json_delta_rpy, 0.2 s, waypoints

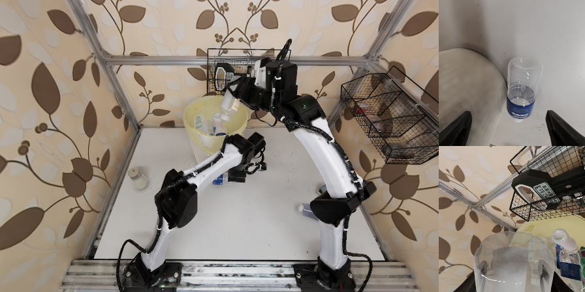R 473 14 447, 75 60 -27, 27 -66 -71, 54. L 365 4 127, 32 9 -94, -95 4 -32, 82. Camera -57 63 802, 63 1 -77, 1 -100 0

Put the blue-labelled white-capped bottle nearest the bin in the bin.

{"right": {"position": {"x": 0.0, "y": 0.1, "z": 4.1}, "rotation": {"roll": 0.2, "pitch": -1.0, "yaw": 0.1}, "grip": 0.32}, "left": {"position": {"x": -9.3, "y": 3.4, "z": -12.6}, "rotation": {"roll": 3.0, "pitch": 3.0, "yaw": -0.4}, "grip": 0.89}}
